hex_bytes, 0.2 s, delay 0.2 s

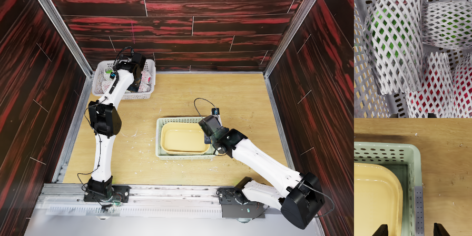R 157 768 355, 7 80 60, 100 -8 -1, 39. L -257 790 647, -31 87 39, 22 -33 92, 23. Camera 916, -2 87 49, 100 2 0

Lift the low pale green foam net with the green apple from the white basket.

8008008008008008008D082A7FC8108157FD7E9BC4
